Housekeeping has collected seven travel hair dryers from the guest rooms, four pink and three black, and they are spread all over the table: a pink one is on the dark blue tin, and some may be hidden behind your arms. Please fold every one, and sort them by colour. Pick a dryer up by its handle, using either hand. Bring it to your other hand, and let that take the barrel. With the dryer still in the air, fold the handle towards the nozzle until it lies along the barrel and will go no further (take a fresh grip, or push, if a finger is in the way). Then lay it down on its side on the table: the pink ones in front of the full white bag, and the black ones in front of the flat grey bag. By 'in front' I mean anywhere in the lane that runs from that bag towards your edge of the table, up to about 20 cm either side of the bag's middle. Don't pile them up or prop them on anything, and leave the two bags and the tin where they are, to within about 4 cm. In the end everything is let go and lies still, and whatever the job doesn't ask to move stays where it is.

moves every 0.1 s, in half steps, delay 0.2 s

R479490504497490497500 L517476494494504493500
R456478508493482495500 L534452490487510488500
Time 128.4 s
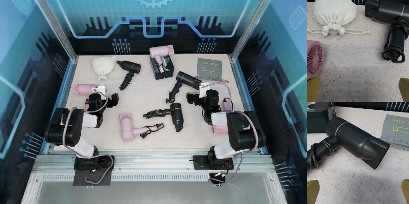C560 R566717391487544589599498516093 L431722390507545589600492497093

R438466514492474493500 L548424489485512483500
R444456516498476495500 L546428497493512484500
R441450508500474496500 L547446480483512483500
R434456497496470494500 L544464460471512480500
R421450494494464493500 L552444452470514477500
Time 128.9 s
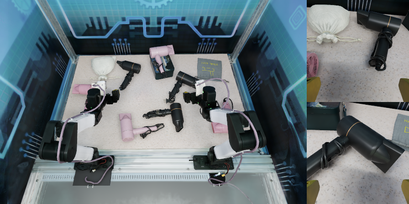C560 R560716392481550585597495525093 L436712389513548587599486493093

R415444487496460494500 L552426445474514474500
R416448479496460494500 L549432436470514473500
R419454472494462493500 L542450427465514475500
R422462464494462493500 L544458418465514475500
R424462459495462496500 L546460413465514475500
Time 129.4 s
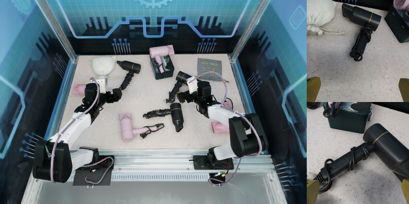C560 R546710390467556576589492544093 L443700381525558578595471490093

R425464455495460496500 L547458409467516476500
R425466450495460496500 L551460406467518476500
R422466447497458497500 L551464404467518474500
R428470448499460497500 L552470409468518477500
R432472449499460497500 L544468406470518477500
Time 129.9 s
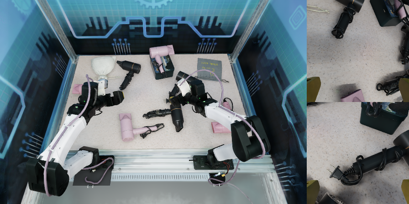C560 R533709382455562564577492563093 L451693366540567563590457489093

R435472452499462497500 L541462404470516477500
R433468452498460499500 L537458398470516477500
R435470452498460499500 L531454396472516478500
R437474453498460499500 L521454394471514480500
R440480452496462499500 L515454392471512482500
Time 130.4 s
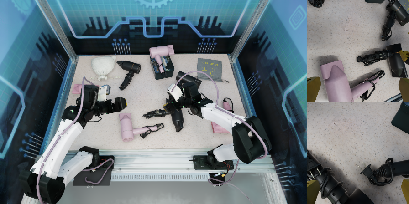C560 R522709373445567550562491578093 L458689350552571547583446489093

R452482464496470499500 L513466415477510487500
R446488457494464498500 L510478442485508490500
R437496447491456494500 L506488464488504493500
R425502433490448494500 L505486476493504495500
R424504426488444493500 L507484483498504495500
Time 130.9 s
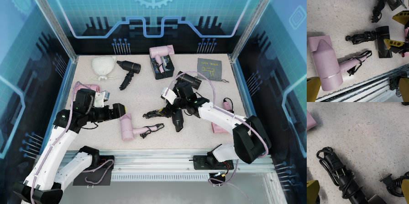C560 R514709365439570538545491589093 L459685339558572537580440493093

R428506422488444493500 L508482486500504494500
R430506418488444493500 L507480488500504494500
R448502436490458498500 L506482490500504496500
R453502434490460498500 L506486491
R455504435490462498500 L502494494
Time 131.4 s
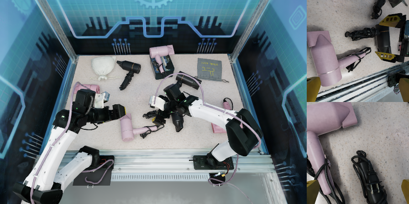C560 R500712353436575514515494599093 L460683337560572536579438493093

R451502433490462498500
R456502437489466500500
R464502445489472500500
R470500451491476501500
R472498457490478503500
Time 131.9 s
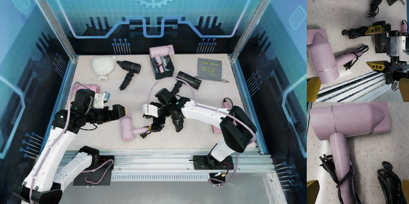C560 R494715344437578501497497600093 L460683336561572534578438493093

R476494462492482503500
R477494467492484503500
R479492468492484503500
R478494470492484503500
R478494470493484501500
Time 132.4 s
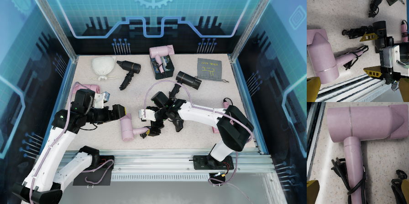C560 R491716339438578495490498599093 L460683336561572534578438493093

R479492472493486501500
R484490476492488503500
R489490480492490503500
R490490483492492503500
R490490483493492501500
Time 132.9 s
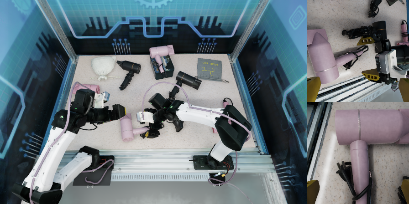C560 R490717337438578492486499599093 L460683336561572534578438493093

R490490483493492501500
R491492486493494501500
R496496490495496502500
R500500494
hold
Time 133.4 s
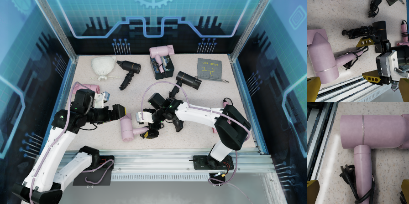C560 R488715335437577489483501599093 L460683336561572534578438493093

hold
hold
hold
R499532502
R499556502499500497500
R499558502
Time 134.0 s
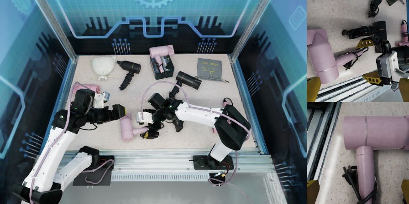C560 R488716334437577487483502598093 L460683336561572534578438493093

R496558500
R488544504504500506500
R483540504506500507500
R486534503504500506500
R486528503504502506500
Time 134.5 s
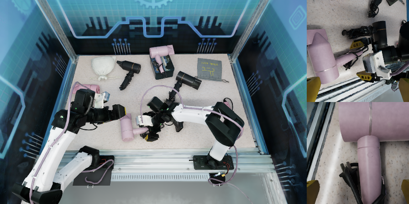C560 R488726334440579485482505598093 L460683336561572534578438493093

R488524504504502506500
R488524502505502504500
R491524501
R493524501
R494526504503506503500
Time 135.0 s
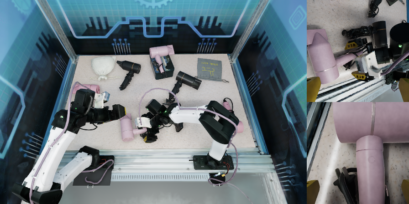C560 R486730333439578485481504598093 L460683336561572534578438493093

R494524504501506503500
R496518505502506501500
R498512506
R498508506504506501500
R500508506504506501500
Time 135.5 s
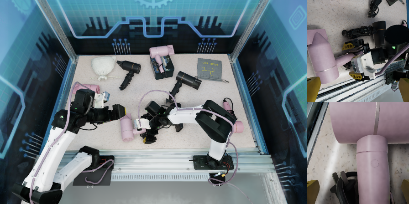C560 R485733333439578484480504598093 L460683336561572534578438493093

R500508506504506501500
R502508505
R502506505
R502504505
R502502505
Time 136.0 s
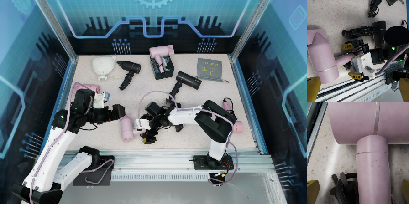C560 R485733333438577486482503598093 L460683336561572534578438493093

hold
hold
hold
hold
R500500500500498500460
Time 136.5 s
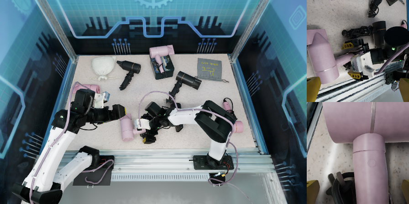C560 R485734334438577488483502599093 L460683336561572534578438493093

R501500498500498500460
R501500498500498500460
R500498500500500500460
R500498500500500500460
R500498500500498500460
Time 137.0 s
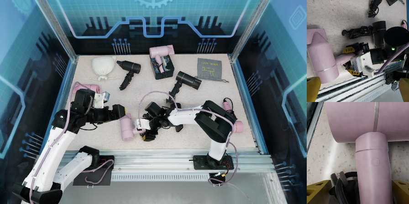C560 R485734334438578488483502599065 L460683336561572534578438493093

R503474499501500503490
R503448499502502505490
R507408505503508514490
R509370510506514524490
R500360528512520539490
R488368547518522551490
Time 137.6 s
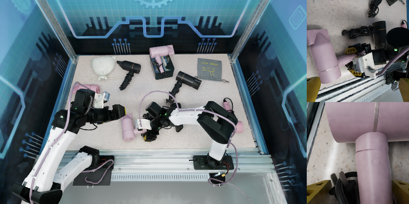C560 R488730332439579488486504599065 L460683336561572534578438493093

R500366532521522554490
R510350513525518555490
R495356507525512551490
R475372520524506546490
R464406526520502536490
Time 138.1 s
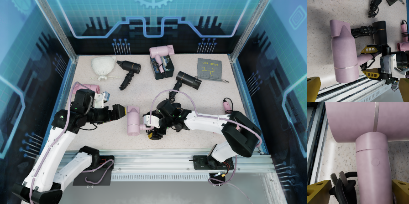C560 R496716332428569501499497600065 L460683336561572534578438493093

R469430524517502528490
R470432520516500526490
R471432523517500526490
R472434521517500526490
R473436519516498526490
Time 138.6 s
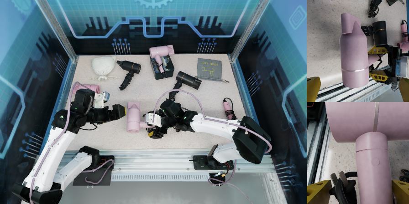C560 R495712333424565503501496600065 L460683336561572534578438493093

R476444516513498520490
R480460511509498514490
R486474507504498510490
R490480504503498508490
R492484503502498505490
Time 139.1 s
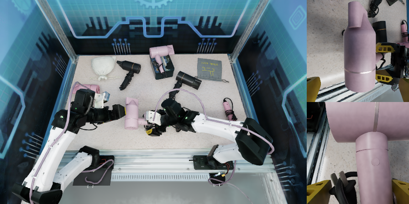C560 R492706335419559507501489599065 L460683336561572534578438493093

R495488502
R496492500
hold
hold
hold
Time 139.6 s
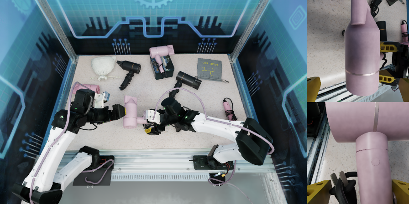C560 R491704335418556507501488599065 L460683336561572534578438493093

hold
L520518515
L538534528497500501500
L538536528
L536550529490496503500
L529550529493492501500
L530548523493494501500
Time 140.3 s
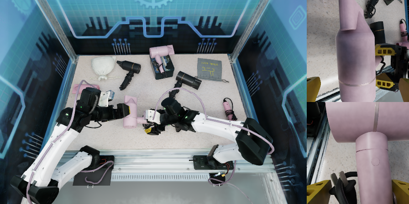C560 R491704335418556507501488599065 L465685340561572534578439490093

L523542518494494500500
L519538516494494500500
L517536511494494500500
L515536506494496500500
L513536505493496501500
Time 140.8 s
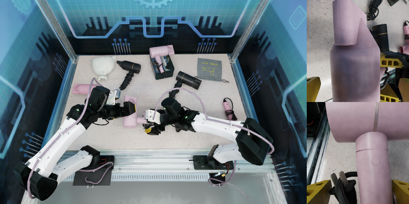C560 R491704335418556507501488599065 L470690344560572534579439491093

L509534504493496501500
L510536502493496501500
L508536501493496501500
L509536499493496501500
L505532498493496501500
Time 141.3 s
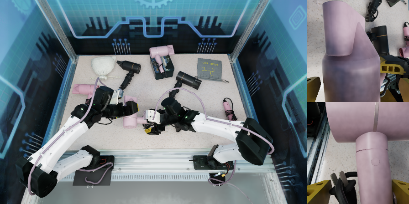C560 R491704335418556507501488599065 L473692346561572534578438490093

L502530494493496501500
L500528494490498503500
L499526493490498503500
L499526493490498503500
L499524493493498501500
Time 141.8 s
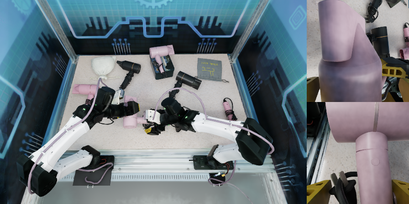C560 R491704335418556507501488599065 L474693346561572535578438491093

L499522493493498501500
L499516493495498502500
L501506498
hold
hold
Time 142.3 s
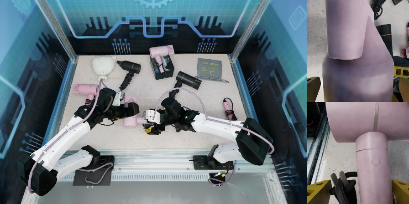C560 R491704335418556507501488599065 L474696345560573533579439493093

hold
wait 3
L500500500500500500460
L500500500500500500460
L500500500500500500460
L500500500500500500460
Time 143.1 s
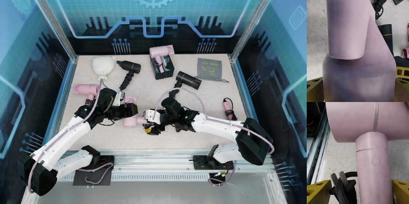C560 R491704335418556507501488599065 L473696346559573533579439494066

L500500500500500500460
L500500500500500500460
hold
hold
R502502501500500500528
R502502501500500500528
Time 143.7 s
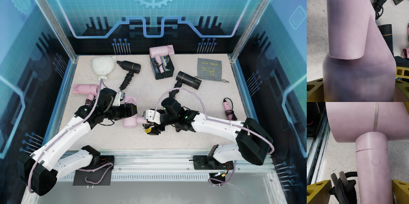C560 R491704335418556507501488599065 L473696346559573533579439494066

R502502501500500500523
R503516497496500494500 L506486500
R507526494493500491500 L509476504506502491490
R507526494493500491500 L509476504506502491490
R525502493493500491500 L509476504506502491490
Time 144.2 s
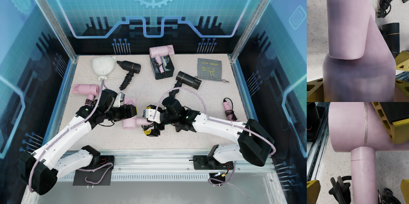C560 R490701336416553509501485599091 L472699345556576532581442496066

R543478489493500491500 L509476504506504491490
R556452488494500493500 L509478504506502491490
R549450485495498496500 L509478506505502493490
R551464464494498493500 L506480507507502494490
R554486446490496487500 L504484506504500495490
R557494439489498485500 L504486506
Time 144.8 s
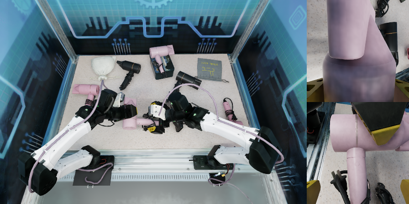C560 R496691336415552511503485599091 L473698345558575531580440495066

R545500451490498487500 L503490503
R533522455489498485460 L501494503
R523538458491500486460
R519542458490500487460
R522546466492504488460
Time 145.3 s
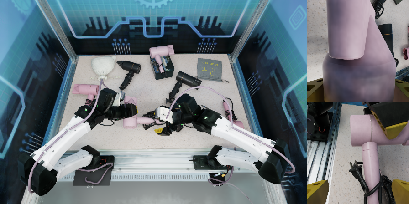C560 R502687328416554508501487599052 L473696345560573533579439494066

R522552477491508486460
R521552480493508486478
R520550482493508486500
R519548484494508487500
R519544486494508487500
